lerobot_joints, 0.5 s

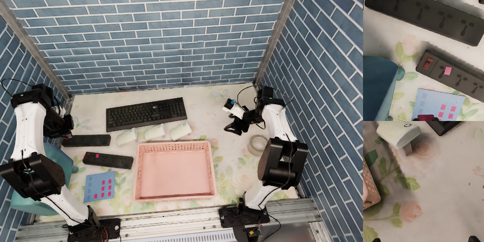R joints -17 97 79 -60 -40 -72, 361 -297 161, 33 58 -75, 87 -50 0, 73. L joints 15 105 109 -90 0 -2, 333 391 206, 6 2 -100, 28 -96 0, 11. Camera -119 -46 904, 57 -4 -82, -9 -100 -1
{"right_j1.pos": -16.6, "right_j2.pos": 96.7, "right_j3.pos": 79.5, "right_j4.pos": -60.2, "right_j5.pos": -40.4, "right_j6.pos": -72.2, "right_grip.pos": 79, "left_j1.pos": 14.6, "left_j2.pos": 104.8, "left_j3.pos": 108.9, "left_j4.pos": -89.9, "left_j5.pos": 0.3, "left_j6.pos": -1.7, "left_grip.pos": 12}

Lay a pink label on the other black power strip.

{"right_j1.pos": -16.6, "right_j2.pos": 96.7, "right_j3.pos": 79.5, "right_j4.pos": -60.2, "right_j5.pos": -40.4, "right_j6.pos": -72.2, "right_grip.pos": 79, "left_j1.pos": 19.0, "left_j2.pos": 113.5, "left_j3.pos": 114.6, "left_j4.pos": -83.6, "left_j5.pos": 0.4, "left_j6.pos": 1.0, "left_grip.pos": 9}
